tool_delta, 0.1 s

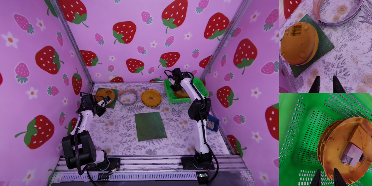R 327 743 668, 21 89 40, 83 -38 42, 20. L -275 742 478, 18 75 63, 69 36 -63, 21. Camera 874, 0 77 64, 100 0 0

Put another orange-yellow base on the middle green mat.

R498501508498499499500 L508513486492488470499
